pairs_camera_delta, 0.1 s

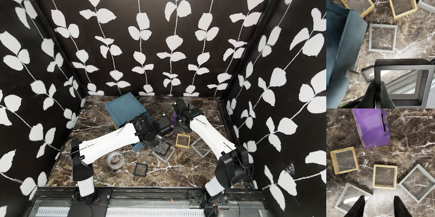R 117 106 847, 6 28 96, 99 14 -10, 43. L -36 185 733, 10 45 89, 86 41 -30, 7. Camera 904, 2 -64 -77

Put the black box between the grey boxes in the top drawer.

R: position x=-31 y=+48 z=+44 rotation rx=-1.9 ry=-0.6 rz=+2.3 grip=+1 | L: position x=-33 y=-65 z=-31 rotation rx=+3.2 ry=+14.5 rz=+11.1 grip=-7
